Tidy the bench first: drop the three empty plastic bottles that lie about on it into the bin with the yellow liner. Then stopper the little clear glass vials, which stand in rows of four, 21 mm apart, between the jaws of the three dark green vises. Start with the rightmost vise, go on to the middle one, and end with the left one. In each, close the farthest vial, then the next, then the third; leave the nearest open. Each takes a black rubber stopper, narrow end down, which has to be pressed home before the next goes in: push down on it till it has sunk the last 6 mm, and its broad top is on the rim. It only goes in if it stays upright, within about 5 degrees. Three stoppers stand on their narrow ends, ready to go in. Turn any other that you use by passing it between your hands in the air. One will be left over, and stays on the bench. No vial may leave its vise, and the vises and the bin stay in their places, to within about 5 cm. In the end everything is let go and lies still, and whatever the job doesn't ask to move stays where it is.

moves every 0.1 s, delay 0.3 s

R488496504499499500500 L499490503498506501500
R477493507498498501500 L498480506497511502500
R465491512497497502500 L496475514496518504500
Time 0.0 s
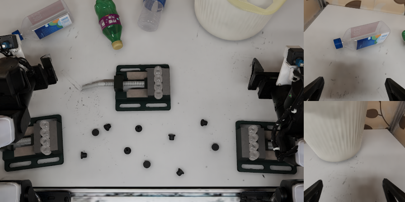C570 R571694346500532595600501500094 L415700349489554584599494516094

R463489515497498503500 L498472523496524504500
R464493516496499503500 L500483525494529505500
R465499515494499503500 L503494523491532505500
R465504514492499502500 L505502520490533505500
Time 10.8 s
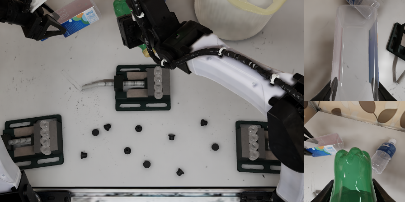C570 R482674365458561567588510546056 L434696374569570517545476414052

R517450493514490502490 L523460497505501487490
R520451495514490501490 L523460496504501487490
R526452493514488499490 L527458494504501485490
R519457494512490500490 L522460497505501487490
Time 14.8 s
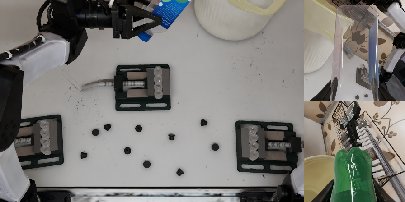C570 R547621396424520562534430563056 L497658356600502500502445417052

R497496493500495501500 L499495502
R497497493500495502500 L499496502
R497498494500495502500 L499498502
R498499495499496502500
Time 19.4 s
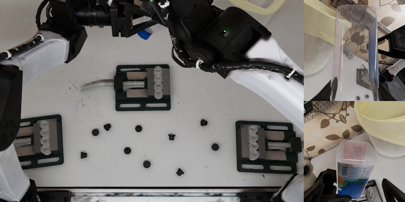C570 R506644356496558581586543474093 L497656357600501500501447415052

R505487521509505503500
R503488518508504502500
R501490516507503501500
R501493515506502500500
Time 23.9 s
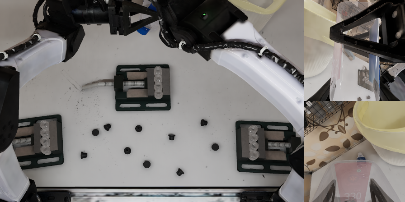C570 R507640371503545589579553471052 L497657356600503500501443418089

R493542488485490491490 L497489509509496497500
R493536488486491493490 L498489508509497497500
R493526490489491494490 L499490507508497498500
R502520491491493496490 L485491506506498498500
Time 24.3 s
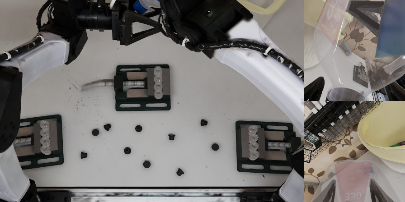C570 R508639371504543590578555470052 L498659355600504498500441419093

R510515493493495497490 L471493505504498499500
R513492496497498500490 L464494503503499499500
R512466498501500503490 L465496497
R507449498504501505490 L471495489501503500500
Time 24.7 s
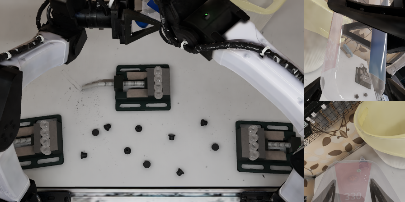C570 R508646369501551586582549470052 L495657357600502501502446416093

R504455497504501505490 L482493486502504500500
R506460498503501504490 L488493480502503504500
R508466498502502503490 L492496475500501509500
R510459500502503503490 L492501470498499513500
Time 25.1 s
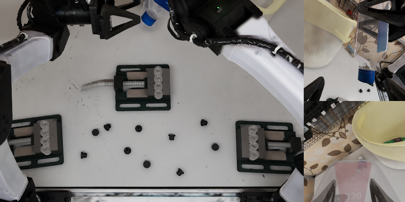C570 R510635370500548588580553472052 L484659360600502504504445416093

R507470502502503503490 L494502476498499511500
R511478508500503502490 L497509477497497512500
R515487512498504500490 L501512476496496513500
R520481516499504501490 L503512471496496515500
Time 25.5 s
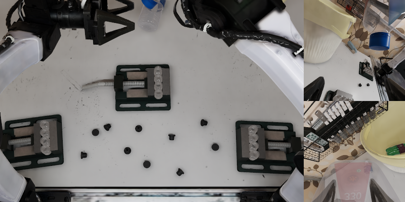C570 R513619368498542591577559475052 L482658354599512505510448415093

R524481518501504503490 L505513463496495519460
R526485519502503504490 L507519457494494522460
R528494523502503504490 L507525454493493524460
R527497525503502505490 L505528454492492526473
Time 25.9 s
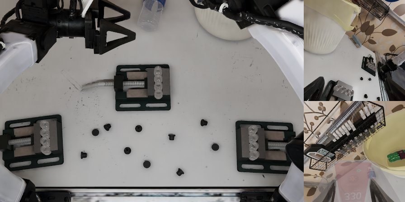C570 R520611372502539592573562472052 L483660349597523509520449416076

R527496526505502507490 L503529456493491526482
R527495526507501508490 L502530457493490527495
R528490524509501509490 L501530458493490527500
R529482523512501510490 L499529460492488527500
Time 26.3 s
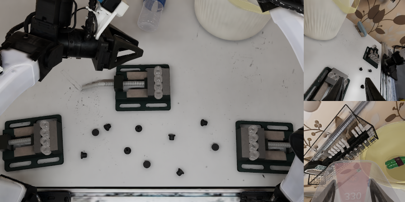C570 R532611379507539592570564467052 L487665336588545513536453419028

R529477523514501510490 L497529461492487527500
R529477523514501510490 L495529461492486527500
R529479523514501510490 L494528461493486527500
R529481524514501510490 L493527462494486527500
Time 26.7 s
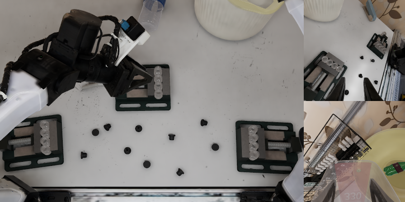C570 R543614387510537592564569466052 L491672324574566516551462423028

R529482524513501510490 L492524463495485527500
R528481524514501510490 L493520466496485526500
R516482518512499508490 L492512480497487519500
R510494517510499508490 L491513484497487518500
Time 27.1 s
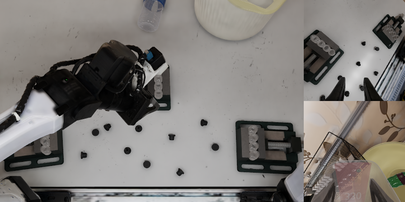C570 R556614394512531594558575468052 L494680310553583517564474427028

R506502517508499507490 L490513483497487518500
R508505516507499507490 L493512480498489518500
R506498513507499505490 L493508483498492513500
R503492509507499504490 L490506488498491512500
